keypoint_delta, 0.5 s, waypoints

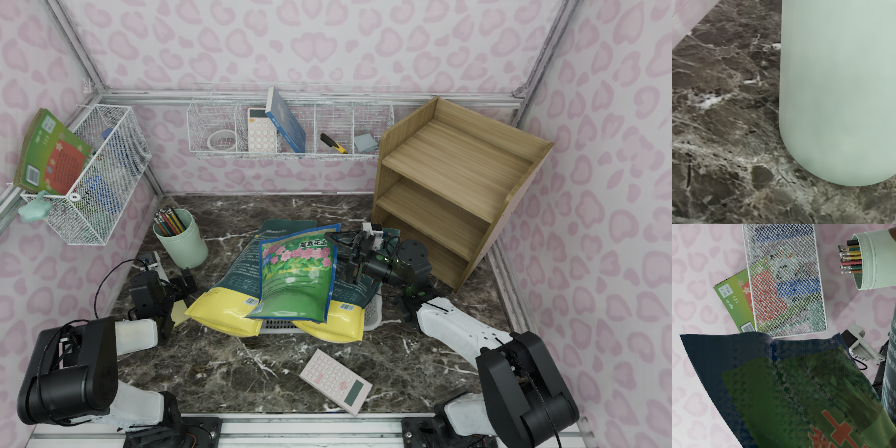R -16 606 433, -90 -5 43, -12 98 -15, 62. L -461 810 477, -29 47 83, 93 -5 36, 94. Camera 883, 0 77 63, 100 0 0

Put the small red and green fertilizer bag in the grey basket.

R509520512516516533522508536
